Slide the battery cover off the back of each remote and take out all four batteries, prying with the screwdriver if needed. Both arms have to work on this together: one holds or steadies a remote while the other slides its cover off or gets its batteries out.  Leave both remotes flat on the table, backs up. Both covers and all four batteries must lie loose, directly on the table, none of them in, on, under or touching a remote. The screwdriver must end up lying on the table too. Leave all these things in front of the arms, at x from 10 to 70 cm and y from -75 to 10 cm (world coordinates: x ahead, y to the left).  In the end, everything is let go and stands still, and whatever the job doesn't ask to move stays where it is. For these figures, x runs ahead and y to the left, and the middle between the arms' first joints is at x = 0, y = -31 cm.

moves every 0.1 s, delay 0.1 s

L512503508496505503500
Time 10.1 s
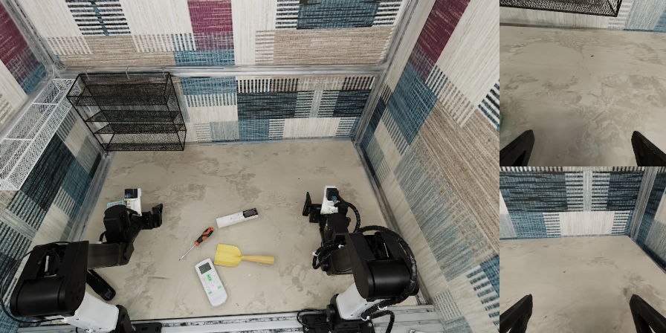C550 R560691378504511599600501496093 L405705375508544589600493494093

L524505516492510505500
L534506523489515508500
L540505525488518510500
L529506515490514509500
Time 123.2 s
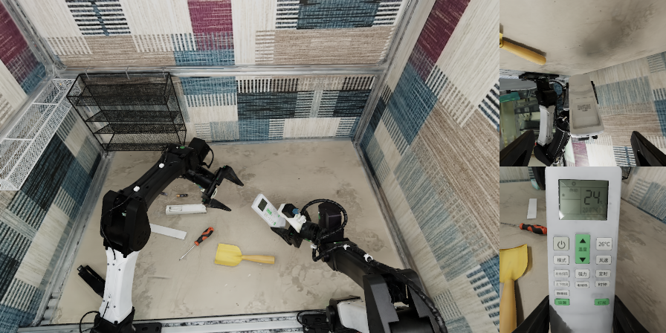C550 R518695354421536550550490586054 L487683365582550474541479589091

R495480503514493504490 L512471492503503490500
R496482502514493504490 L512472491503503490500
R495482502514493503490 L513472491503504490500
R495481502514493503490 L513472491503504491500
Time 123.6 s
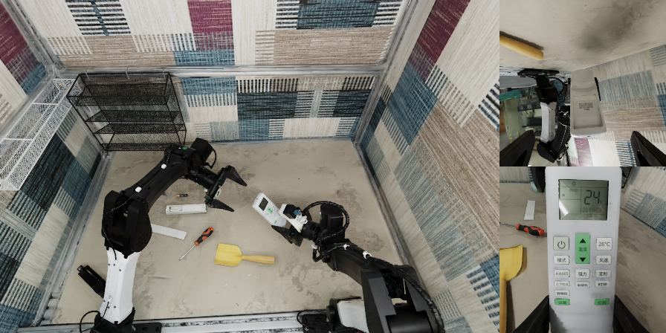C550 R519695355421533551549484586054 L490681364584547472542477588091

R495480503514493503490 L512472491503503491500
R495481502512493503490 L511473492503503491500
R494482500510493503490 L509474494503502492500
R493482499509493504490 L506475496503502492500
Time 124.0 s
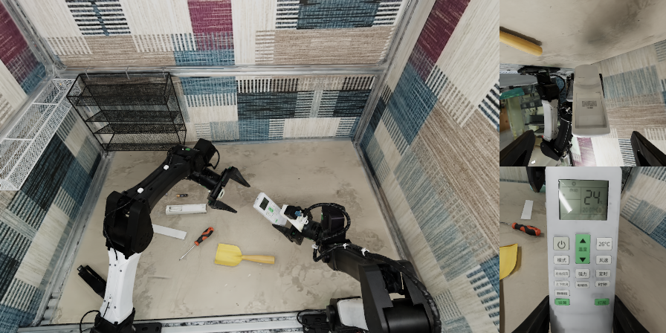C550 R519694356420530553548478585054 L492680362584546470544476587091

R493483498508494504490 L505475496503501493500
R494484498507494504490 L504476497503501493500
R494484498506494503490 L504476497502501493500
R494486499505495503490 L504478497502501494500
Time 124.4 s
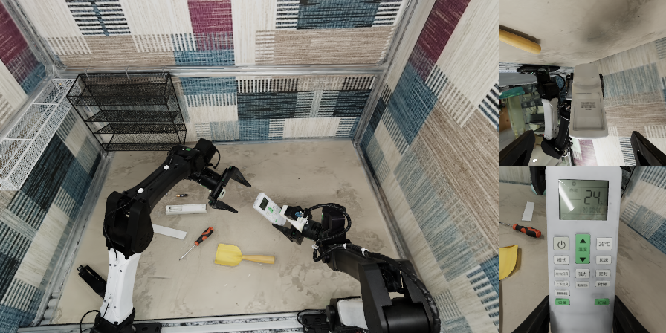C550 R519693356419527552546476585054 L493679362585544470544475587091

R496489500504497502490 L503481497502501495500
R497491501503498501490 L502486499502500497500
R498494502 L501492500
R499496502 L500498501
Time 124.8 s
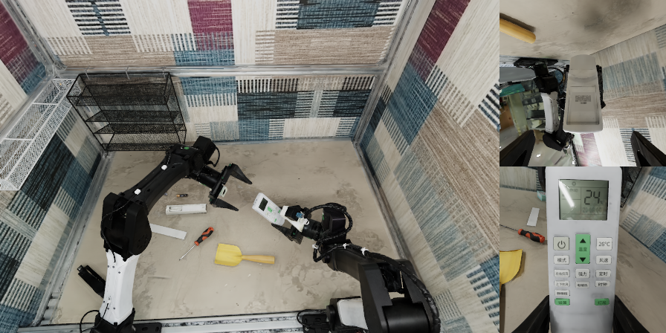C550 R518691355417524550544474586054 L494674361586540470543472586091

R500496502 L500502502
L500503501
L500503501
L500503501
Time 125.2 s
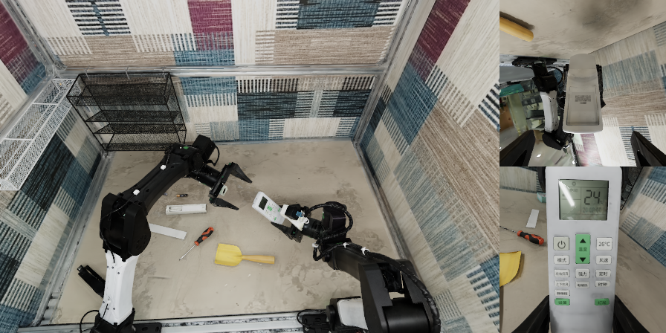C550 R518690356416523550544473586054 L494673361587540470543471586091

L500503501
R501502500 L500503501
R501502500 L500503501
L500503501
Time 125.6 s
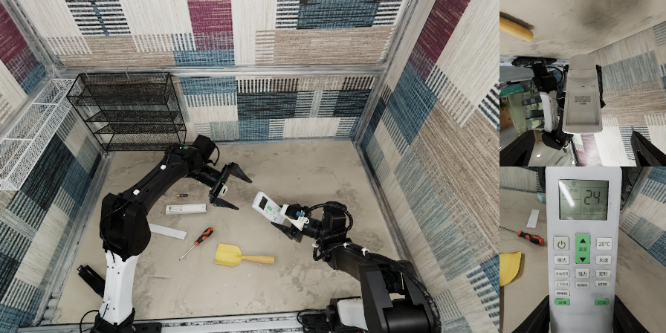C550 R518690356416523550544473586054 L494673361587540471542471586091

L500503501
L500503501
L500503501
L507503496499501500500
L515503491498501499500
